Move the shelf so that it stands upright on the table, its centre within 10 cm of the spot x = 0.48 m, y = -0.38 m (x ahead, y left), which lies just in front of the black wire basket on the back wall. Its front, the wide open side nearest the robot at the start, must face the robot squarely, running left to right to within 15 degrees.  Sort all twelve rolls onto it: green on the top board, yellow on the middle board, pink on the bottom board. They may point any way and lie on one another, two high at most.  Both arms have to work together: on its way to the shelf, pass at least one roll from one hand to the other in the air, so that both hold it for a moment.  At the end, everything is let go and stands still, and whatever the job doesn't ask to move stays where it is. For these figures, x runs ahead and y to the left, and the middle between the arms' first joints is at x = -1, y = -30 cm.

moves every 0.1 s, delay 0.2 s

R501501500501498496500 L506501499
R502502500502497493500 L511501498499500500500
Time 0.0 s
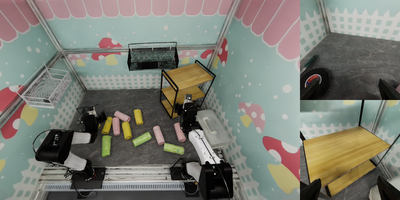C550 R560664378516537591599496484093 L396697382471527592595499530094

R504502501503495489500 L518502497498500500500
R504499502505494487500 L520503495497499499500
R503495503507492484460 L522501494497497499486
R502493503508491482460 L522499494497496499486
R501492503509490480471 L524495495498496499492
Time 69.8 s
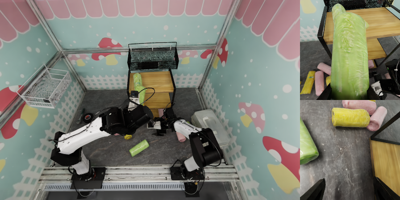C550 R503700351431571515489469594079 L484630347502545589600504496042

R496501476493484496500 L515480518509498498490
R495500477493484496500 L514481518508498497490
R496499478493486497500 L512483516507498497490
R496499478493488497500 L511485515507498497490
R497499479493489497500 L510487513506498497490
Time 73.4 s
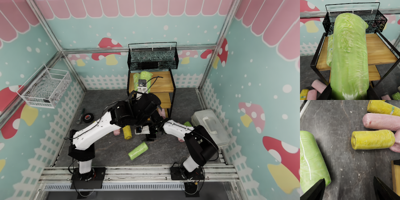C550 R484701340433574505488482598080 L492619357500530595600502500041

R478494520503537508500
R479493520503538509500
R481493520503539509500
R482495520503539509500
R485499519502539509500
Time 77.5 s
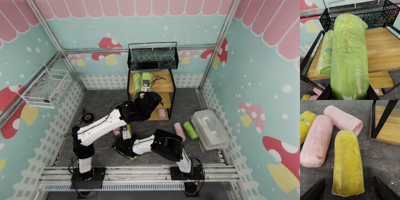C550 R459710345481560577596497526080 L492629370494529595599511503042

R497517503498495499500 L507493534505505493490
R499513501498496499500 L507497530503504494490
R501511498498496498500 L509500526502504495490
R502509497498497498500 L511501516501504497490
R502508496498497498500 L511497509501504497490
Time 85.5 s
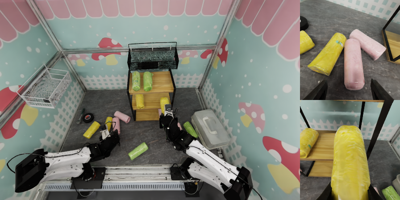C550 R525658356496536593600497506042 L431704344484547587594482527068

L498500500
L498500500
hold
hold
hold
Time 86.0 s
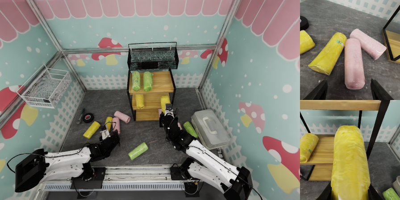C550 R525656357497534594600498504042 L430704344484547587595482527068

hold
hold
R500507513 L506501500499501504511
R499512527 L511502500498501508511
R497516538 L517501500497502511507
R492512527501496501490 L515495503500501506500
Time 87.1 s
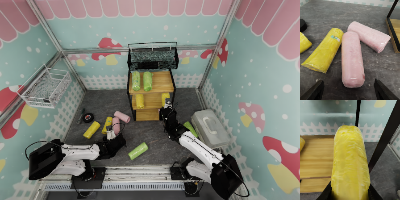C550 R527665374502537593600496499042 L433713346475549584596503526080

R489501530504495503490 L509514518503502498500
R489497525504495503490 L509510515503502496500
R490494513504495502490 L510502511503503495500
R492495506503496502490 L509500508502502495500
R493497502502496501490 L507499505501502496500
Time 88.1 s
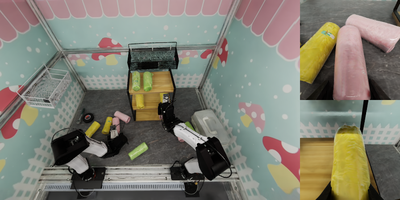C550 R525667385498534594600498502058 L434719351475546585596504526043

R498506498 L502501500499501499462
R499507498 L502501500499501500462
R500507498 L501501500499501500462
R501505492
R502502486
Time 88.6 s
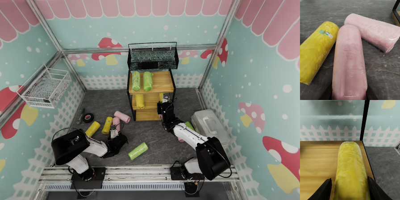C550 R525666385497532595600499503059 L434720352476546585597503525039

R503496472 L501495498
R503488461 L501489497
R505483458 L501485496
R510493469497503500500 L502472493
R514509480494504499500 L503460492
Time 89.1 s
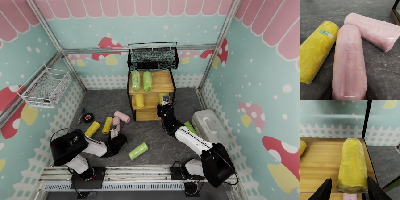C550 R523662376493531595600499507059 L434719351477548585597504524039

R515521487492504498500 L504451490502498499490
R513520490493503498500 L500463492502497500490
R514516488493502499500 L499477493501496503490
R517514486494502500500 L500486494501496505490
R520518482492501500521 L509481494503496504490
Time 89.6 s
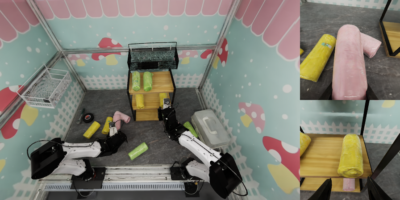C550 R525664372495536593600497507059 L437706348481549585598501522039

R521523478490500500521 L516476494505496502490
R521526476489499500512 L521475490506496502490
R521529474488498500500 L521476486506496502490
R520532472487497499500 L522478482507496503490
R520534471486497499500 L522478479508496503490
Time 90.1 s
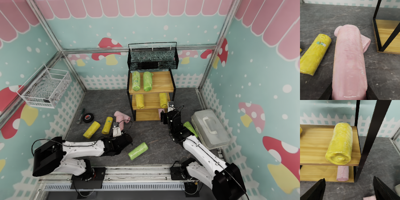C550 R532669366495542591600497506079 L446702345482550584598503519039

R519534470486496498500 L523480478509496503490
R519534469485496498500 L523481477510497502490
R512528475488496498500 L512483485510496502490
R511528475488496498500 L514485488511497502490
R512530473487495498500 L520486489511498503490
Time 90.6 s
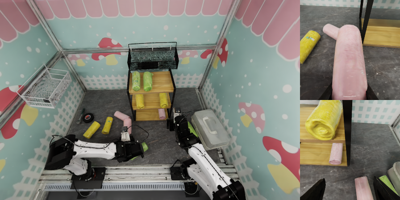C550 R542678357495554584600498508079 L462699335485549586599502516039

R512526477489497498500 L518486493511499503490
R512527475488496498500 L524489500512501502490
R512529473487495498500 L525491510513502502490
R510526476489496499500 L521491512513502502490
R509526474489496499500 L521492522512502501490
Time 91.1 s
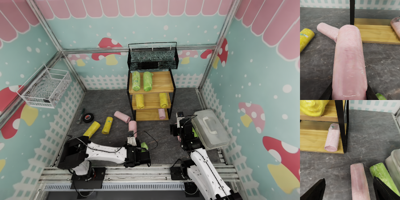C550 R547685350494563578599497511079 L471700332484545588599503516039

R509528473488495499500 L520491532513502501490
R511530472486495499500 L518493540513502501490
R510529472486495499500 L514495538512503502490
R504523477489494500500 L510494528510502503490
R501521478490494500500 L509491524509502502490
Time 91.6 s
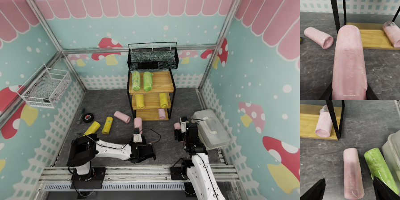C550 R553691344494570572599497511079 L478703341487540591599502513039

R500519481491495500500 L508491521509501501490
R500517482492496500500 L504493519508500501490
R501515484493496501500 L502495516506499501490
R499513486494497501500 L501495511505499501490
R498511488494497501500 L500495509505499501490
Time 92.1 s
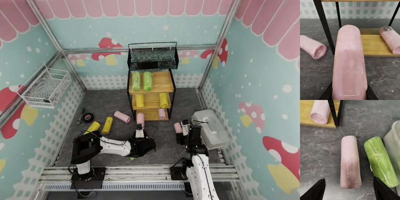C550 R555697339493576565599496515079 L481703350490535593600503509039

R497511488494497501500 L500496509504499501490
R499512488494498501500 L499498510504499501490
R500513487494498501500 L499499511503498501490
R500513487494498501500 L499499509503498500490
R498511488494498502500 L499498506503499500490
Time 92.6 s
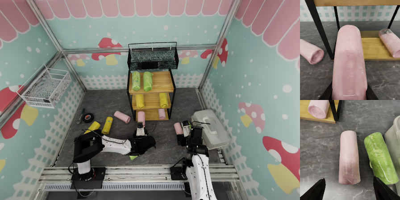C550 R557698338493577563599496517079 L482703353491533594600503509039

R496509490495498502500 L500496504503499499490
R496508491495499502500 L499496502503499499490
R496508492496499502500 L498497502503498500490
R496507492496499502500 L497497502503498500490
R496506493497499502500 L497497502502498500490
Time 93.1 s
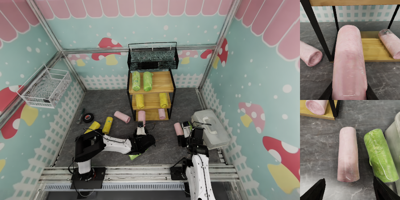C550 R557699337492579561598496517079 L482704354492533594600503508039

R497504495 L496497501502498500490
R499503497 L496498501502498501490
L497498501
L498498500
hold
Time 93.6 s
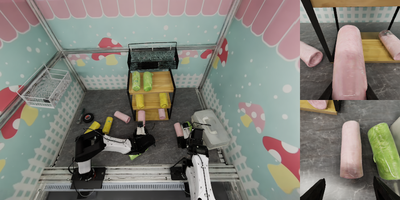C550 R556701335490580559598499519079 L482703355491531595600503509039

hold
hold
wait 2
R499510505500502500500 L500507514
R498521510500503500500 L499512528
R499529513500505499500 L499517539
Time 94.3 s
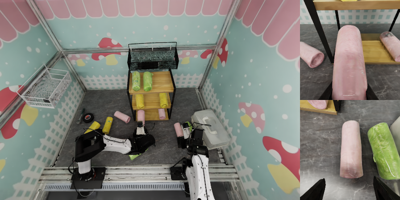C550 R556702335490580559598499519079 L481703355490530595599503510039

R502520514501506499500 L503513530
R505512517504506498500 L509510529499504497490
R506508520506506498500 L513508531500505495490
R504511518505505498500 L514508534500505495490
R503511515504505499500 L512508539500504495490
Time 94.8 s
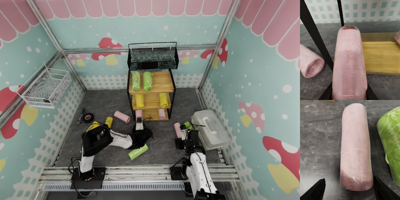C550 R554712337490582556598500517079 L477710368485530594599507514039

R504506515505504498500 L513506540501505495490
R504500514505504498500 L516503534501506494490
R504497512505504498500 L515501527501506494490
R504495509504503499500 L516497515501506495490
R504497506503503499500 L516497508500506495490
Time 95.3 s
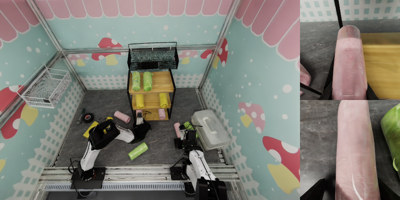C550 R554717339491582556599500516079 L476716381483531594599507515039

R504497505502503499460 L515497504500506496490
R503498504502503499460 L514496504500505496490
R503499503501503499460 L513496504500504496490
R502499502501502499460 L512496504500504496490
R501499502501501500460 L510497503500504496490
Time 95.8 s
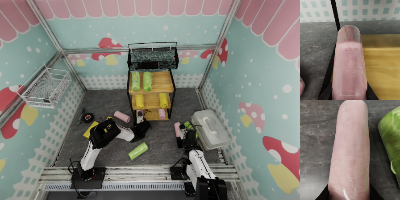C550 R555717340493581558599499514041 L477716383485531594599506513039

R501499501500500500460 L506498501500503497490
R500499501500500500460 L504499501
L501499501501500499520
L500499501501499500520
L499499500500499500519
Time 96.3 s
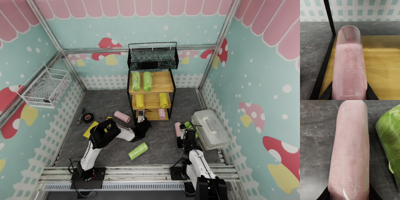C550 R555717340494581558599498513041 L480716383490532594600503510040

hold
L497502499
L497502499
L497502499
R500491500 L498499493
R500484498 L498496487
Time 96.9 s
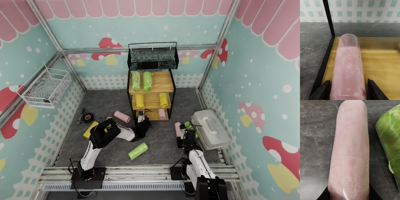C550 R555717340494581558599498513041 L481715384490531595600502509059

R501470496 L500490475
R501460493 L500484464
R501457489 L502476457
R500474487496499500490 L501476469502499498500
R497491486494499501490 L492480479500496496500
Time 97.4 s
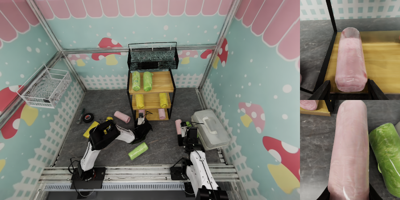C550 R556703341494578563599497513041 L481714375490533594599505509059

R493503488494498501490 L484487484497493496500
R489502493496499501490 L477488483493491495500
R488496499 L475486480492490494500
R487493503 L472485477490488492521
R488491505502503500490 L471486475489487492521
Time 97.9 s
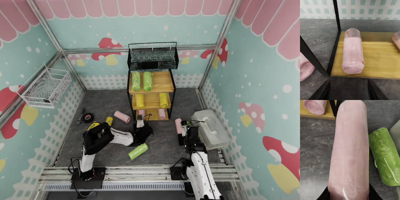C550 R553701339492580559599498515041 L479710370487536592599501514059

R487491507504503500490 L469487473487486491512
R487491509505504500490 L468488472486486490500
R486490512507505501490 L464490472484486490500
R485491513508506501490 L461491472483485489500
R484491514509507501490 L459492473482484489500
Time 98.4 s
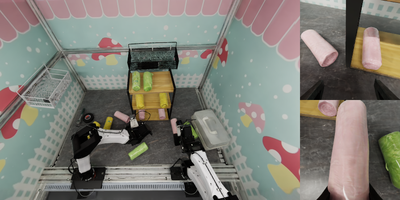C550 R545700339491580560598498518041 L468705361476551583594493532080

R484492515510507501490 L456492475481483489500
R484494515510508501490 L454493477480482488500
R484496516511508502490 L454494478480483488500
R484498515511508502490 L455496480479483488500
R484499515512508502490 L456498482479483488500
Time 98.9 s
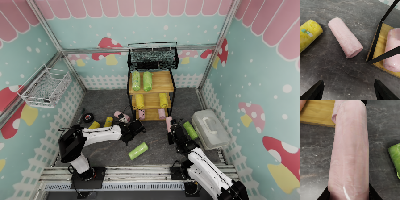C550 R536699342491575566599498517041 L454701355469570565584488553080

R484498515513508502490 L458500486479484488500
R484496515514508502490 L461500489479485487500
R484494516514508503490 L466500495480485487500
R484493515514508503490 L470500500480486486500
R485493514514508503490 L476502507481488487500
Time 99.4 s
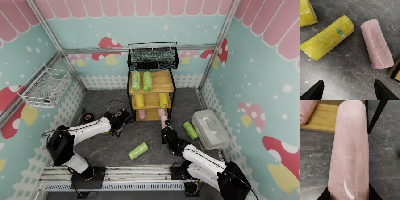C550 R527701345492569572599496515041 L437701354468586539565491575080

R486493513514507503490 L479507512480489488500
R489493512513507503490 L488513519479492489500
R491493511513507503490 L494514523480493490500
R495493509511507503490 L500510516484496492500
R496493508510506502490 L505508516487497493500
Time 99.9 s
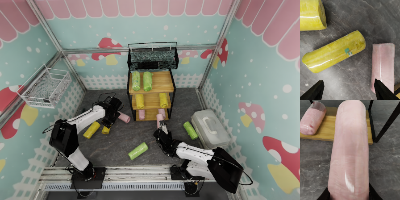C550 R519701348493560580599496511041 L429701367476596517547496588080

R496493508509506502490 L508507515488498494500
R497494506508505501490 L508505514489498495500
R497494506507505501490 L508506511490498497500
R498492506507504501490 L507505505490499498500
R498493505507504501490 L507504504491499498500
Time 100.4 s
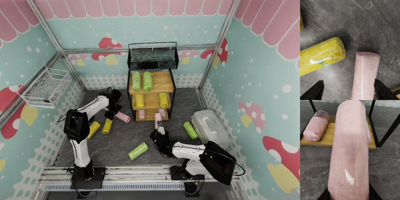C550 R516701350494555584600497509041 L431703379482598509543499590080

R498492505506504501490 L505504501492499498500
R499493505506504501490 L503504498492499499500
R500493505505504501490 L503504496493499499500
R500492505505503502490 L503504496493499500500
R499492504505503502490 L503504495493499500500
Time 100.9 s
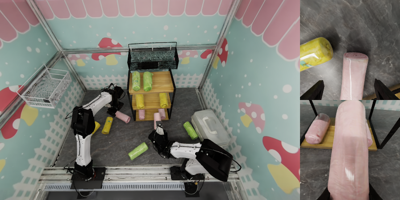C550 R514701350496551586600496507041 L434704385484598506542501591080

R499492504505503501490 L503504496494499500500
R500494503504503500490 L504504496494499499500
R500494503504503500490 L503503494494499499500
R501493504504503501490 L502503492494499499500
R501493504504503501490 L501503489494499500500
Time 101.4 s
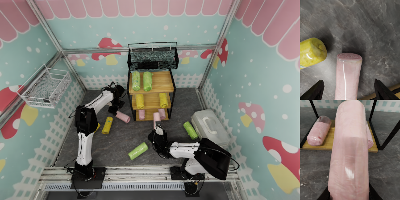C550 R513700351495550587600497507041 L435704388484599505542502591080

R502493504503503501490 L500503489494499500500
R502494503503503501490 L500503489494499500500
R502495503503503500490 L501503491495499500500
R501496502 L501502493497499500500
R500497501 L501500496
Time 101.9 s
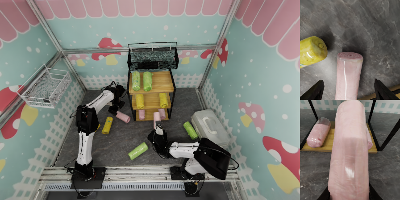C550 R513699351497548588600497505041 L436705387484599501541505591080

R499498500
hold
hold
hold
hold
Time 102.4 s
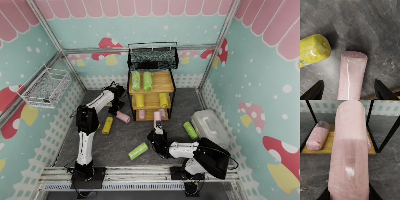C550 R513699352498546589600497504041 L436705386484599500541507591080

R499507514 L499510503500504500489
R497512527 L497521506500507500489
R495517539499498500490 L497531508501509500493
R491510530500496502490 L497528508500508500500
R487506531501494503490 L497526509501507500500
R486505534502493503490 L496523511502506499500
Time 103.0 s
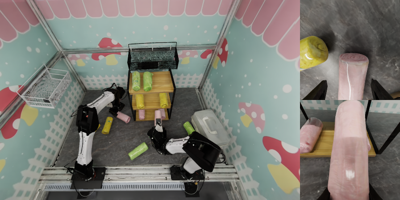C550 R515705360504548587600495499041 L435711386483599499545508589069

R487509537501494502490 L496523508502506499500
R490512538501494502490 L496522507501504499500
R489511537501493502490 L497520506501503500500
R489508532501494502490 L498514505
R490506524501494501490 L497510504
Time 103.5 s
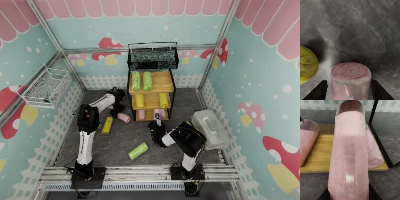C550 R513709373502548588600496500041 L435717387484599501549507587069

R491502513501494501490 L497507503
R494501506500494501490 L497507502
R496502502500495500490 L497507501500501500460
R497502501499496500490 L496507501500501500460
R497502500499496500490 L497506501500501500460
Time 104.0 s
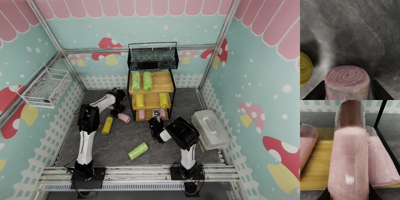C550 R511710380499547588600498502040 L435718388485599502550506586051

R498503500499496500490 L497504501500501501460
R498503500499497500490 L497503500499501501460
R499502500 L497503500499500501460
R500503499499499499519 L498503500
R501502499500499499519 L498502500
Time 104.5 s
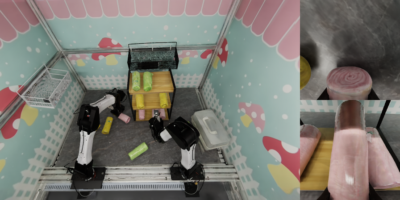C550 R510710380496547588600498505040 L434719389485599502551506586041

R501502499500500499518 L498502500
R502503498 L499502500
R502504497 L499501500
R502504497
R503502491 L499494499
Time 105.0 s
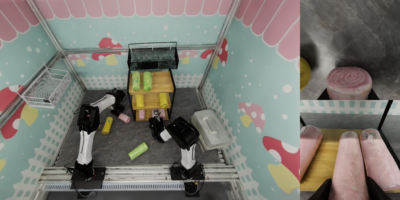C550 R510710381496546589600499506058 L434719389485599502551506586041

R503499485 L499486499
R504493474 L500472499
R503482467 L501458498
R503474463502502502500 L502445498
R504480475502503502500 L503453497
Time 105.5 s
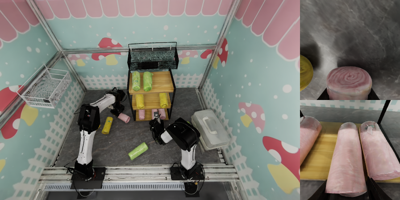C550 R511711374495549587600496508058 L434717389484599500551508586040

R502484480500502502500 L504457486502501499490
R499486481499499502500 L506460475502502498490
R493478472499495503500 L511449466506503495490
R488470467500492505500 L517433464510505492490
R485465461500488506524 L528423463516508488490
